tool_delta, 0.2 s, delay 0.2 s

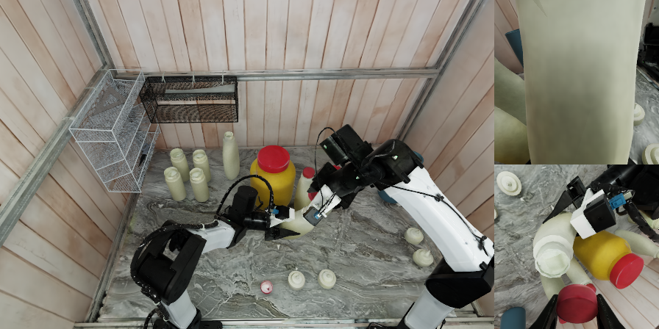R 164 591 407, -33 89 31, -71 -45 54, 37. L 126 753 408, 97 23 -2, -7 21 -97, 45. Camera 911, -2 75 66, 100 3 0

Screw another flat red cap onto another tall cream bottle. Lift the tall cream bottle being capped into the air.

R515477496513502463463 L486514512489500496455
